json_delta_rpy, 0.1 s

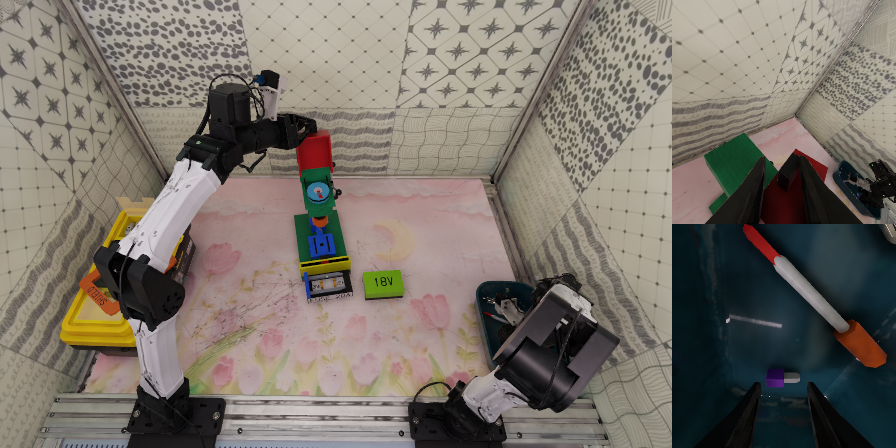R 148 -473 32, -11 -3 -99, 21 -98 1, 49. L 512 32 408, 66 -70 -26, -59 -71 39, 35. Camera -120 -50 883, 60 2 -80, 2 -100 0

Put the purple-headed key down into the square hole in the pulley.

{"right": {"position": {"x": -0.4, "y": 0.0, "z": -2.3}, "grip": 0.54}, "left": {"grip": 0.37}}
